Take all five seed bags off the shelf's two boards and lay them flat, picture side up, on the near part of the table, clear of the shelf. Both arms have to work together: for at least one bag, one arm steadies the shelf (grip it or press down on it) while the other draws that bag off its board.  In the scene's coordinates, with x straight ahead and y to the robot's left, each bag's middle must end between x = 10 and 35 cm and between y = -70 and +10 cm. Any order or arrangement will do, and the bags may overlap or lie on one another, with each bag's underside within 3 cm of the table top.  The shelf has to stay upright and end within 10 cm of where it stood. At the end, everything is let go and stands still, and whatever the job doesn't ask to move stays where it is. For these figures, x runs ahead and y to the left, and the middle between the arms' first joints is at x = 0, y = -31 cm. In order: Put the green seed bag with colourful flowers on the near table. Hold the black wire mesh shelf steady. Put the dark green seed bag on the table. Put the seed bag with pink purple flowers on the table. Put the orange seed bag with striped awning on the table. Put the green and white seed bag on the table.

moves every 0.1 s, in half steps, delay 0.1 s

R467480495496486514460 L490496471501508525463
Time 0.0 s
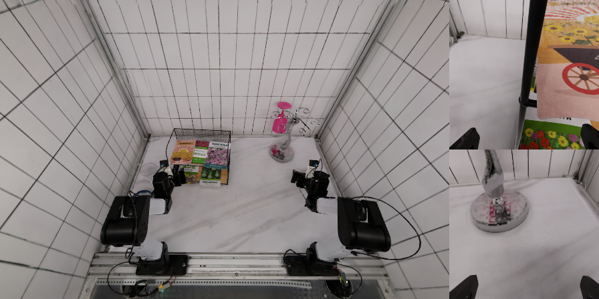C549 R604698380510542590599503488093 L437697385499535594599491504093

R432460490493472528460 L478492443502518552463
R400436486490460540475 L480492431502526574481
R380420487488452543500 L493488439504532586500
R365428482479448545500 L514502456499536590500
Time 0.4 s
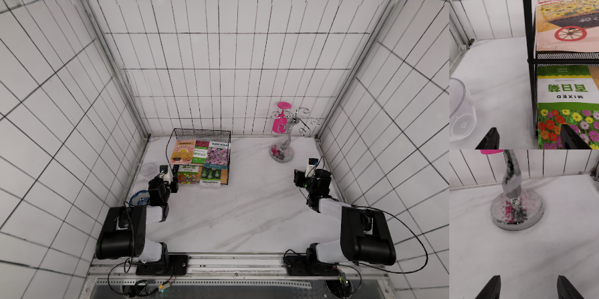C549 R597692379496544590599513498051 L434697376496535594599513499056

R360442473470446544500 L522512462494538592500
R358448468464446543500 L530516470493540594500
R362446465461446539500 L531516473493540594500
R362442468461450537500 L533520473493540594500
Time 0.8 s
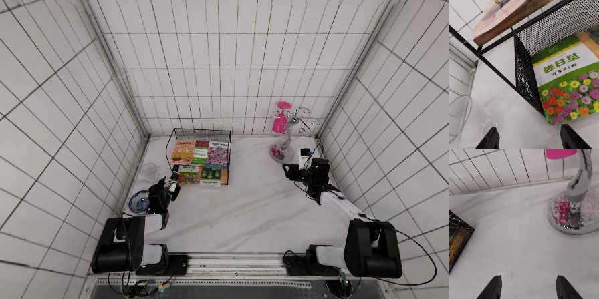C549 R577681379465548580592532521050 L438699370499536593582553480056

R363444472457452535500 L531522473493542594500
R365456480453454533500 L530522474495542595500
R372462486450458531500 L528522473496544593500
R375462494448466531500 L528522473497546594500
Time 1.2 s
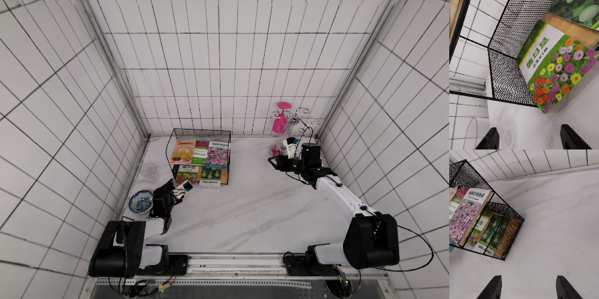C549 R557670380440552561579550535050 L443704366503539592545581464056

R377458499446470530500 L524520474500548593500
R375460503443482533500 L515512483501536567500
R378466506437494534500 L507506490503522541500
R378474506431510538500 L504498497503512521500
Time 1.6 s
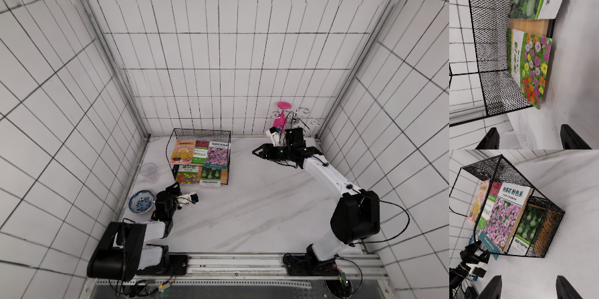C549 R537663384425553540566568532050 L446708362506543590503590457056

R379476509427522543500 L505496498502506510500
R418482505445520532500 L504496500502504505500
R456484504466516521500 L504496500
R486482507485510513500 L503498499
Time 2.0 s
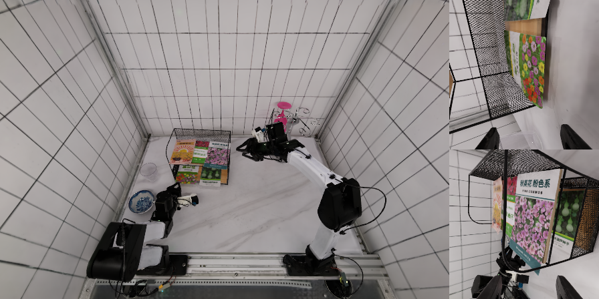C549 R520663384420552529555583504050 L446708362506543590495590458056

R495480511496506509500
R496480509501502507500
R496482509
R497482507
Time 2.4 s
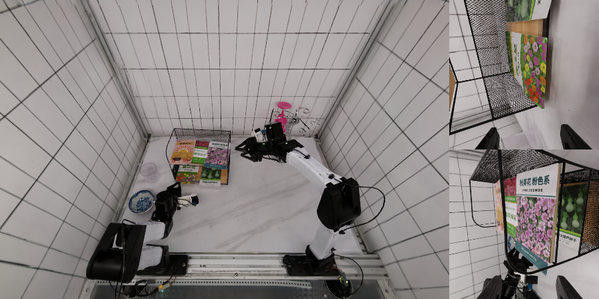C549 R519662384419551529552585497050 L446707362506542591494591458056

R497488505
R499496502
hold
R500504500
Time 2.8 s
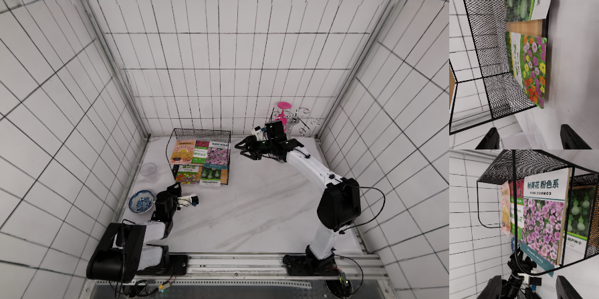C549 R519660385418549530551586499050 L446707361506542590494591458056

R502504501
R502504501
hold
hold
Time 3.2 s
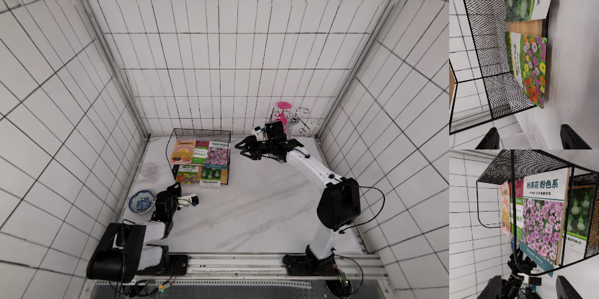C549 R519660385418549529551586498050 L446707361506542590494591458056

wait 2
R483496521 L511514514499500497489
R466490544499498497500 L520526527499498497489
R450504545 L526532539501496498493
R444526529 L524512556511494496500
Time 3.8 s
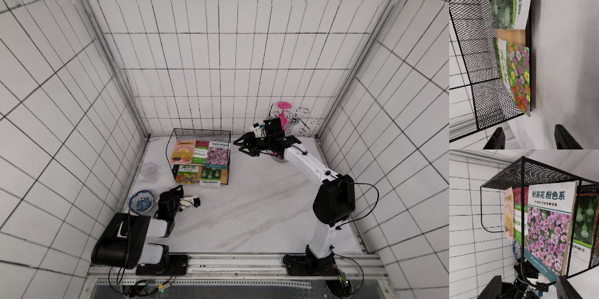C549 R516658391417547530550587500050 L449714361508549587493587452046

R446540506494500495500 L512496559520492496500
R452534504495502496500 L502500552521492497500
R467516509 L497498543519492498500
R480502510 L496504536514494498500
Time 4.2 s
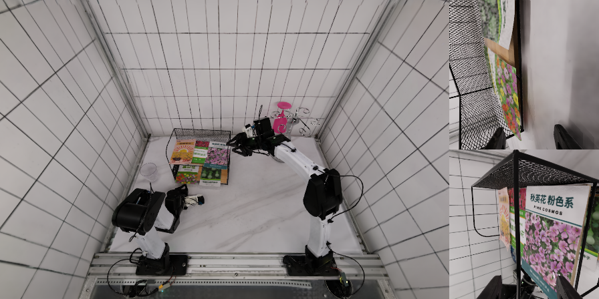C549 R509664393418550527552586498050 L452719367507546588495589454045

R489494510 L496506540507496499500
R491494505 L497508547
R490498502 L498508555
R491500500 L500510555
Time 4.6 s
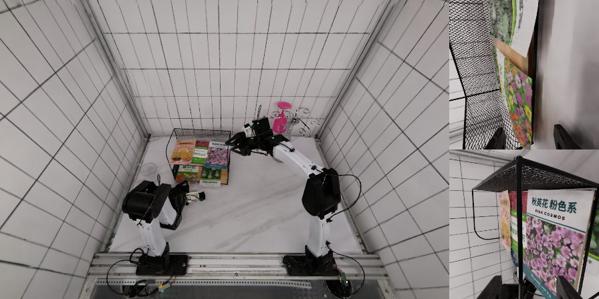C549 R508664394418550528551586499050 L452719373507541591496591459044

R491500500 L497502539
R493500501 L495498520
R496500500500502500460 L494492499495500502460
R499500502500500500460 L494478495497500501460
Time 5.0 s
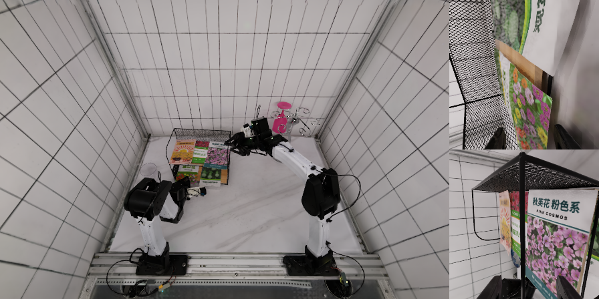C549 R507664394418550529552586499041 L453719379506542591496591458034

R499500502500500500469 L493476497499500502478
R500502500498500499489 L493484497499500502495
R504508500498500499495 L493498497
R503506499499500497495 L495502497
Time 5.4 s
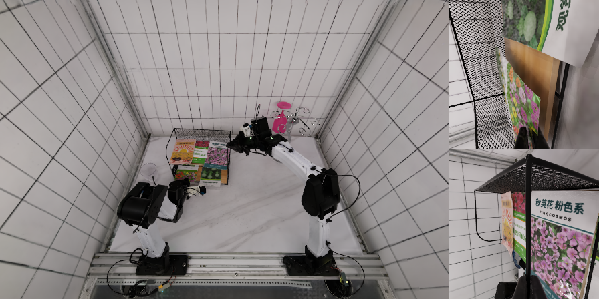C549 R506663394418549529551586499005 L453715378506541591496591459005

R503506499499500497495 L496484498
R503506499 L501468498
R503506499 L503460499
R503506499 L498474499
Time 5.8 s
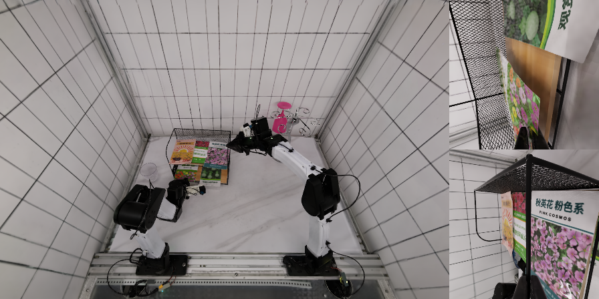C549 R506663394418549529551586499005 L453712378507542591496591459005

R503506499 L502488496
R503506499 L504492497
R503506499 L507484499
R503506499 L504478502
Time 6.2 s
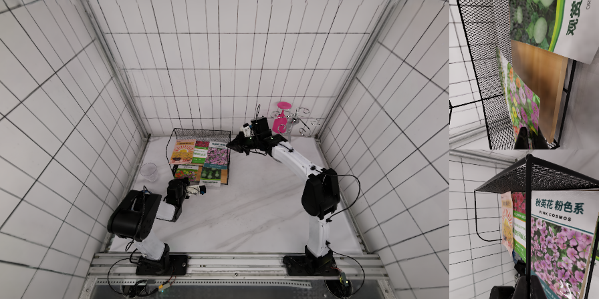C549 R506663394418549529551586499005 L454710376508543590495590457005

R501506498 L504478502
R501506498 L503476504
R501504498 L502480505
R501504498 L498484508
